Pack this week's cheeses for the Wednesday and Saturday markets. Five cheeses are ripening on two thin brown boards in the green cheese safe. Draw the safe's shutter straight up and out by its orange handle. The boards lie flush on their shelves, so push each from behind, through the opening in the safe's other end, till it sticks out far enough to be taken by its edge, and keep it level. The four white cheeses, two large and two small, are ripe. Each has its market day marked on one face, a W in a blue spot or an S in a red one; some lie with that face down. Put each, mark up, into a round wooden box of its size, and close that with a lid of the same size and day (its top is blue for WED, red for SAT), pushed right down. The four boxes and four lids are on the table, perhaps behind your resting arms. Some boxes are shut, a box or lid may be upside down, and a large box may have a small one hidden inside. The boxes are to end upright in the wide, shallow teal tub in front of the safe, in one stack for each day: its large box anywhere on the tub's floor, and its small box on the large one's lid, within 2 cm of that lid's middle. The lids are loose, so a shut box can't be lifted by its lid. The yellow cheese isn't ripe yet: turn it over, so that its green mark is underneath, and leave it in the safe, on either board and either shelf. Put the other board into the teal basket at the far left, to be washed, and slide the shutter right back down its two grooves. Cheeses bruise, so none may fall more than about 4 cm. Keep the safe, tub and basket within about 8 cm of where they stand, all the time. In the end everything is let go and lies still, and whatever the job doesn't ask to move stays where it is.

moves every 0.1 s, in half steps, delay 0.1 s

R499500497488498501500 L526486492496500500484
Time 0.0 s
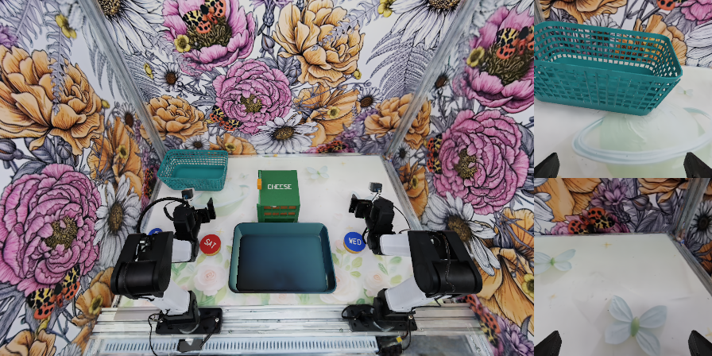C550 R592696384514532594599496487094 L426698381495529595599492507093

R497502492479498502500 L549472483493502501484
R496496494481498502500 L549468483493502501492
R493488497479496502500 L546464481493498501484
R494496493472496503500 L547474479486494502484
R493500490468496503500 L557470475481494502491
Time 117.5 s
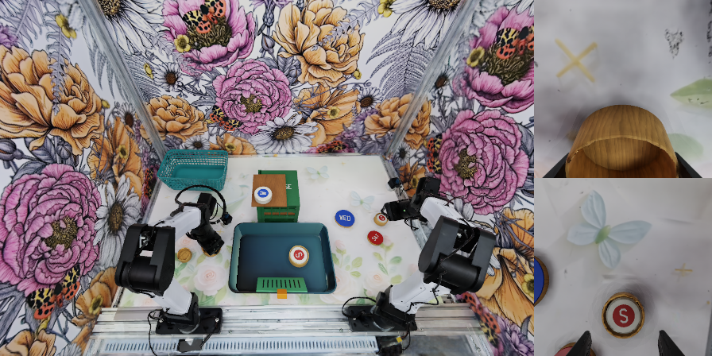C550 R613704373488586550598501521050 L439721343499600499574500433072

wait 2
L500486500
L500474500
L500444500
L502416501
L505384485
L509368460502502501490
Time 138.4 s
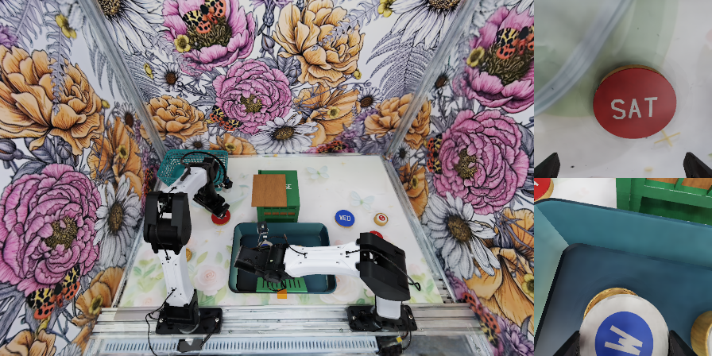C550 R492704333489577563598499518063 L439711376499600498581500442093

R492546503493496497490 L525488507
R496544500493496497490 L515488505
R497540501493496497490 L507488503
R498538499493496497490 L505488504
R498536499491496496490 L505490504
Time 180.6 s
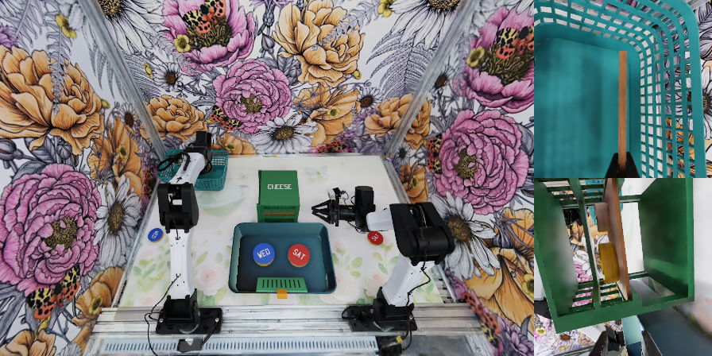C550 R537700371405521523518597487025 L410700430452574547504449586004

R476498553522490525500
R478482534522488519500
R478476523523488517500
R481478518520488514500
R482490516517488512500
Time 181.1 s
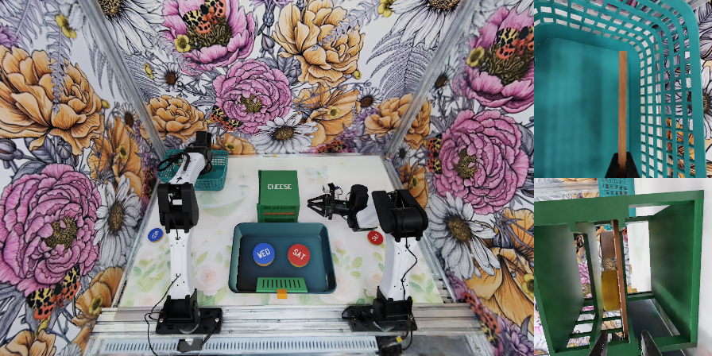C550 R535703381403509522507599492025 L410700430452574547504449586004

R484498510512488508500
R486498507512490508500
R487498505512490508500
R485502504510490507500
R486504502510490507500
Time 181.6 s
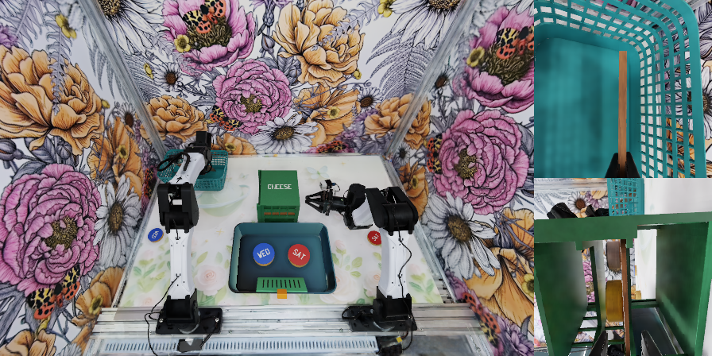C550 R533704386402504520503600495025 L410700430452574547504449586004

R487500499511492505500
R492498494510492502500
R493498490508494501500
R493498490508494501500
R493498492508494501500
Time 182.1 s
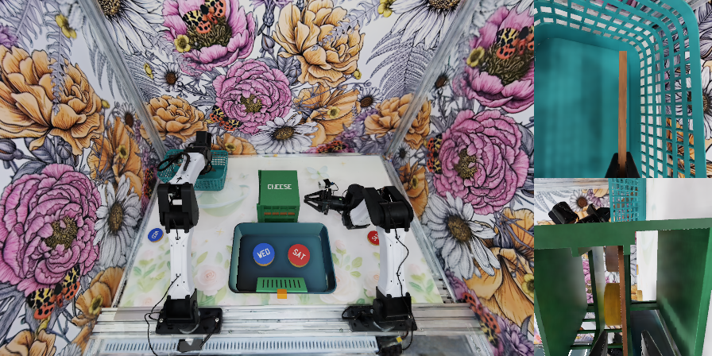C550 R532705387402502519501600495025 L410700430452574547504449586004

R493498492508494501500
R494500493508494501500
R496502494504496500500
hold
hold
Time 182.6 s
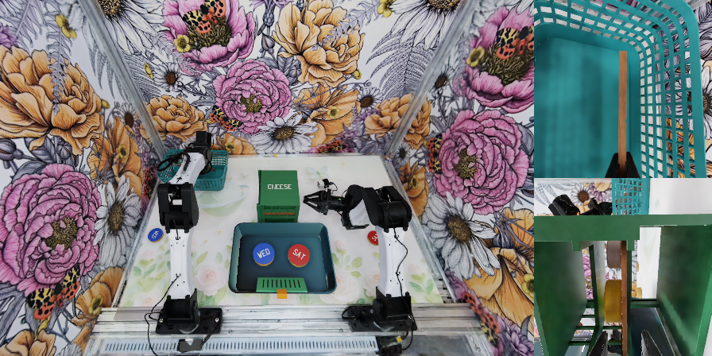C550 R532704386401501516500600498025 L410700430452574547504449586004

hold
hold
R484500501502496501500 L500500500498500499540
R469500501502490501500 L500500500498500499540
R455500502502486501500 L499494506505500498540
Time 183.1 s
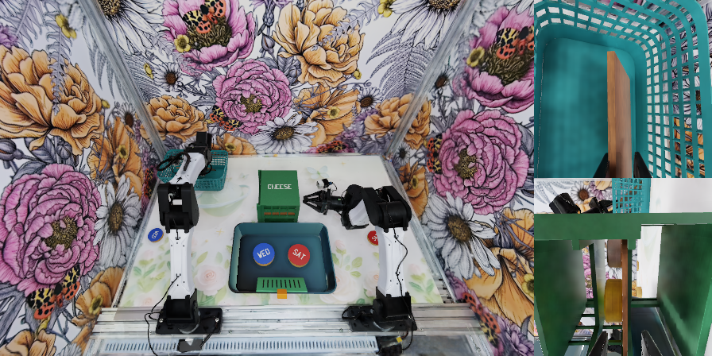C550 R530704386401500515500600499025 L410702427453577543505454589030

R453504501498484499500 L496472524516498499527
R461506500494486499500 L495450520521498498520
R469508501492490499500 L494438508519498498507
R482512501492494499500 L495422498516498499500
R493512501490498498500 L495402487516498499500
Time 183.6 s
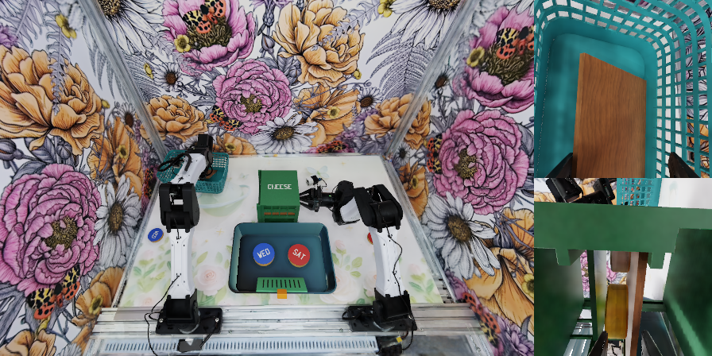C550 R522703386400500505500600503025 L411704426453578541506456590069

R501512503492500499500 L501382474517500497500
R503510503494502499500 L505370465517502497500
R503508503 L505388469517502497500
R503508503 L520416470520514489500
R503508503 L536448468523526484500
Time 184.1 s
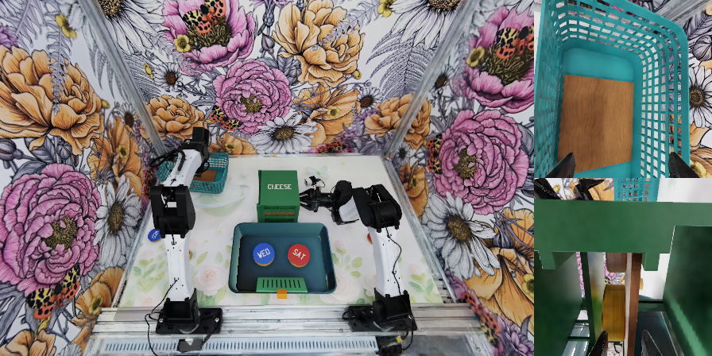C550 R521703386400500504500600501025 L411691421454577544506453588069

R503504503 L553462469528536477500
R503502503 L563448487540540474500
L569436498548544471500
L572430502551544470500
L573430503551546470486
